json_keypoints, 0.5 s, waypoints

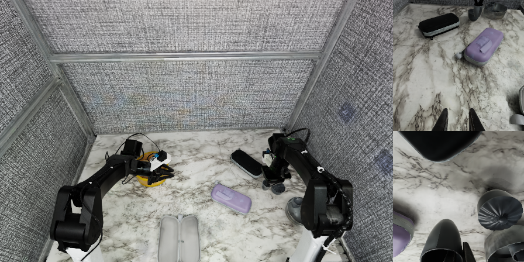R 345 -327 95, -4 1 -100, 4 -100 -1, 7. L 387 100 142, 7 -89 -45, -100 -9 2, 21. Camera -64 19 864, 69 -4 -72, -5 -100 1
{"right": {"points": [350.1, -327.7, 214.8, 344.8, -313.5, 95.0, 346.0, -340.3, 94.7]}, "left": {"points": [379.0, 206.9, 195.9, 366.9, 98.1, 142.7, 408.0, 101.6, 142.0]}}

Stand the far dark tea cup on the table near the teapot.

{"right": {"points": [358.1, -322.9, 180.5, 356.2, -312.3, 60.5, 357.9, -332.3, 60.4]}, "left": {"points": [379.1, 207.0, 195.6, 366.5, 98.1, 142.5, 408.6, 101.7, 141.8]}}
